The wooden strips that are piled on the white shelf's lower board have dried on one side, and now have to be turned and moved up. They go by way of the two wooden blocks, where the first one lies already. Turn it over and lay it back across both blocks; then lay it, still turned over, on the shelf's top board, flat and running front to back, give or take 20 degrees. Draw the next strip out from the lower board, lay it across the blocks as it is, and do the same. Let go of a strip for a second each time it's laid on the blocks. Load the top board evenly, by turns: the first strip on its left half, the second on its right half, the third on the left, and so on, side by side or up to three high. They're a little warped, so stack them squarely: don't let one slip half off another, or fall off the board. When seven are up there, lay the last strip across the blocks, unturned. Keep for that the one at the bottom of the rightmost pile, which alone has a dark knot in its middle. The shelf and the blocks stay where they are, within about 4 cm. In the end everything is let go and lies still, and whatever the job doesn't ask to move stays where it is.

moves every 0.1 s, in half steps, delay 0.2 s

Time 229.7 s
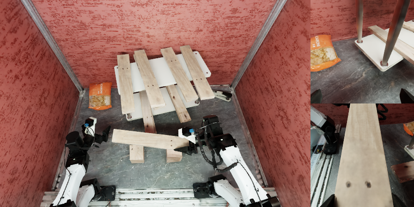C556 R520684322407536504505503600065 L425703355533528590594498467093

R492362494506498530490
R494380491509494527490
R496374499511498526490
R500372506511502524490
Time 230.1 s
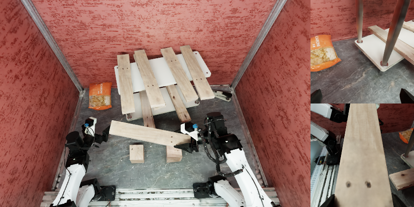C556 R520672322405531507509506599065 L425703355533528590594498467093

R501364512512508524490
R501382510516504521490
R504388522515510517490
R510392537512518513490
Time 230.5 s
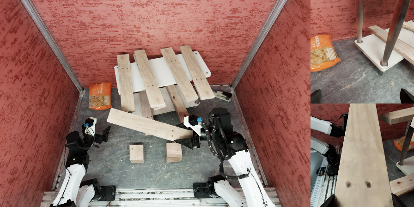C556 R520660324404526512514509599065 L425703355533528590594498467093

R511386549513524511490
R515394566514534507490
R519404580513540503490
R518422570515534502490
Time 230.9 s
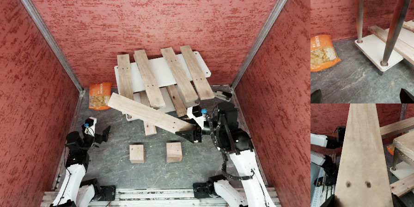C556 R521649329405524521525513596065 L425703355533528590594498467093

R523432579514538498490 L519502503498496501500
R526436584514542496490 L539508506496490501500
R523438571516534498490 L533508506496490501500
R523442571518534497490 L534512510492480500500
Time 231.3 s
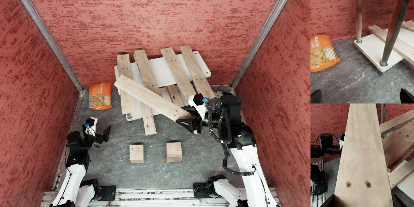C556 R523646338411528535540515590065 L427703355533528590594498466093

R524446568517534495490 L537512515490470501500
R523442571519534495490 L552514515489470499500
R524440574521534494490 L547514521487464499500
R524440574521536494490 L537508530490456501500
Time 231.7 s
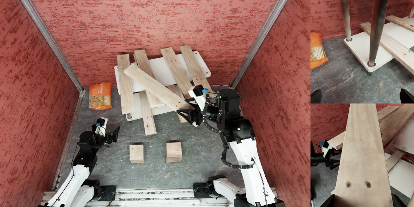C556 R526646349421535550558516580065 L442707354533534588594498465093

R522438575521534494490 L542494532494454500500
R522436577521534494490 L546488533496454499500
R523432579523536494490 L544488534496452499500
R523430579523536494490 L546494531494454500500
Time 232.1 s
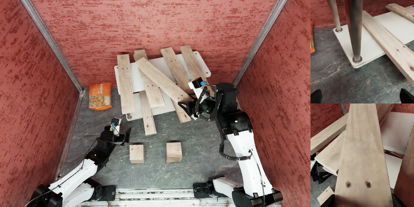C556 R529647358431542559569515570065 L453711356523542588597499476093

R523428579525536493490 L548500527494456500500
R525426580526538495490 L549504522492456500500
R525426580526538495490 L549508520490458501500
R526426582526538495490 L551510520490458503500
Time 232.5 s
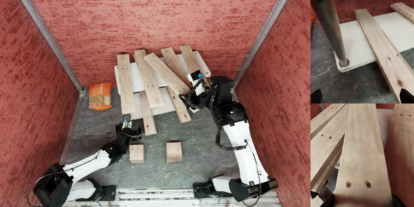C556 R532648369447551568582510556065 L467712360508547588600499491093

R526426584526538495490 L550516518488458503500
R526426582526536495490 L549520514487460506500
R520424561527526499490 L520518507491468506500
R513442550525520500490 L506520513492472508500
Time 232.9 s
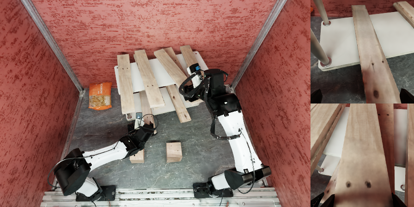C556 R535649378461556573590506544065 L480713363498551586600497504093

R508454539521514501490 L497522519494476510500
R502460541521510501490 L506520531494480510500
R501468543519508501490 L505520528494482510500
R503472543516508500490 L497516521497484511500
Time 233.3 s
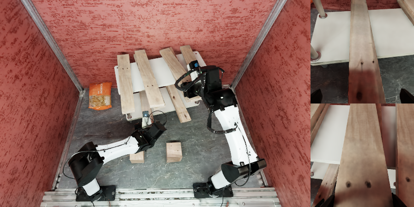C556 R536651382469559575593503536065 L487716365490555583599496514093

R502478541515508500490 L489512521499486511500
R503482536512508499490 L482510519499488511500
R503488534512508499490 L479508522499490511500
R504492532510506497490 L479506524501490510500
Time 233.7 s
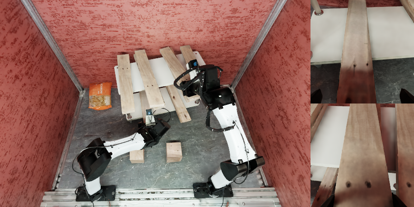C556 R536652384469559575593503536065 L489718368488556582599497517093

R505498534508506498490 L479508524501492510500
R505502534508506498490 L483510523501494510500
R504500532508506498490 L487506520501494510500
R504500530508506498490 L488504518500494508500
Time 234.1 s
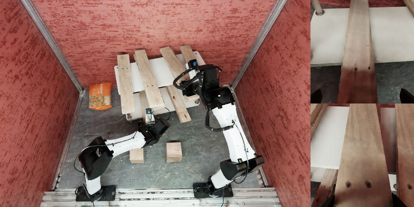C556 R536652385470558575593503535065 L488719370486556581598498519093

R505498528508506498490 L491500513502496508500
R505500528508506498490 L489502511500496508500
R505498528505506497490 L489502511500496508500
R505498528505506497490 L489502511500496508500
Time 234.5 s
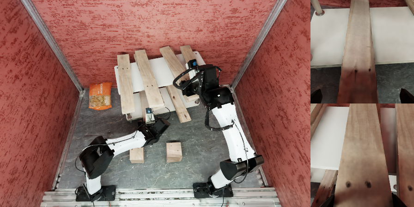C556 R536652385470558575593503535065 L488719371486556581598498519093

R506496523506506498490 L488502509500496508500
R506494515506506498490 L488502503500496508500
R506490507506504498490 L492502500500496506500
R507490504 L494500500
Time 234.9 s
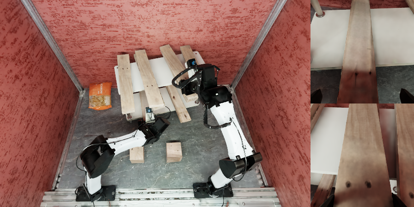C556 R535653388471558576594502534065 L487719372484556581598500520093

R507490504
R505490503
R501490502
R498490501
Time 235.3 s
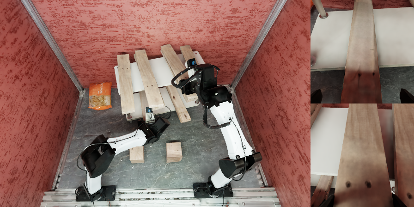C556 R536653388473558577594501533065 L487719372482556581598502521093

R498490501502498501521
R498490501502498501521
R496492499502498501517
R493494496
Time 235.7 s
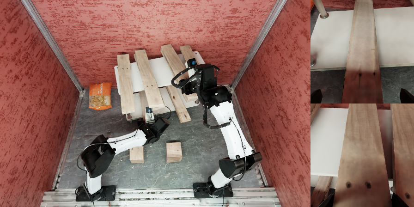C556 R536653389473557578595500532076 L486719372481556581598502521093

R495496495
R497498495
R497500495
R497502495
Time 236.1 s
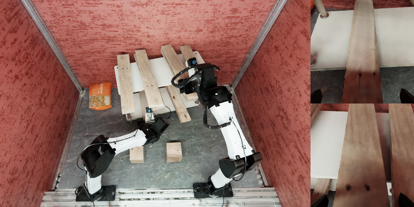C556 R536652389474556579595500532085 L486719372481556581598502521093

R498502494
R499502496
R499502496
R499504496
R499504496
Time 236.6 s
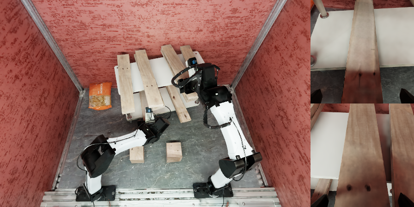C556 R536652389473556578595500532085 L486719372481556581598502521093

R499504498
hold
hold
hold
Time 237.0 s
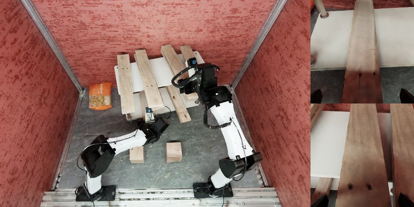C556 R536652389473557578594501533085 L486719372481556581598502521093

hold
R503492495502500501507 L500526515502504499500
R503484489504500501507 L497552528
R507472480507500502500 L492576533
R511460470511500503500 L489592530497506503500
